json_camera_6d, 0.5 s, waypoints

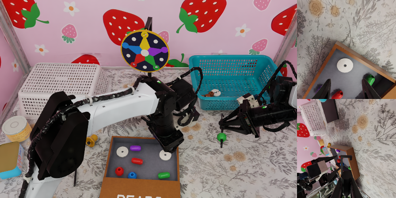R 236 78 727, -78 27 56, 53 76 37, 14. L 60 141 739, 16 64 75, 49 61 -62, 50. Camera 714, 0 -69 -73
{"right": {"position": [0.236, 0.078, 0.727], "rotation": [0.327, -0.588, 0.740, 0.531, 0.762, 0.371], "gripper": 0.014}, "left": {"position": [0.060, 0.141, 0.739], "rotation": [0.857, -0.466, 0.219, 0.491, 0.610, -0.622], "gripper": 0.050}}

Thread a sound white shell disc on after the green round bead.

{"right": {"position": [0.237, 0.078, 0.727], "rotation": [0.327, -0.590, 0.738, 0.533, 0.760, 0.372], "gripper": 0.000}, "left": {"position": [0.055, 0.146, 0.745], "rotation": [0.863, -0.449, 0.234, 0.491, 0.634, -0.597], "gripper": 0.051}}
